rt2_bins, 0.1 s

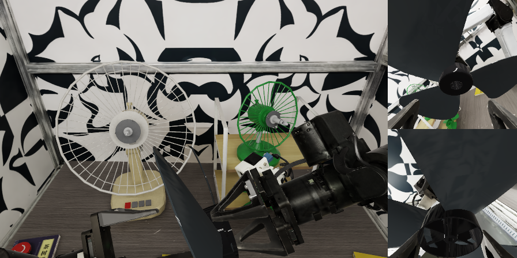R 190 -49 353, -10 90 -43, 7 -42 -90, 77. L 167 57 340, 12 -95 28, -72 -28 -64, 90. Camera -52 6 671, 85 0 -52, 0 -100 0

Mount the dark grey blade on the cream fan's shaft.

0 128 129 129 130 129 129 72 128 126 129 128 127 126 0
